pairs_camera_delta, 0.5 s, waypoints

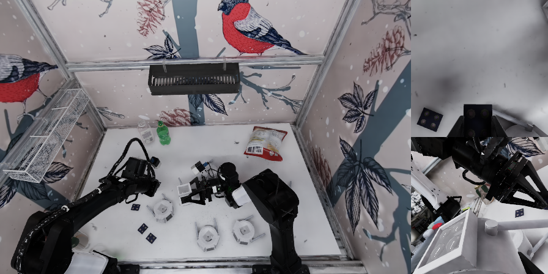R -74 223 801, -97 22 -14, -19 -21 96, 78. L -221 206 892, 26 19 95, 90 30 -31, 27. Camera 895, -3 -65 -76

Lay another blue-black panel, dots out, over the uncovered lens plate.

R: position x=+0 y=+0 z=+0 grip=-12 | L: position x=+64 y=-48 z=-97 rotation rx=+6.3 ry=+18.7 rz=+15.7 grip=-4
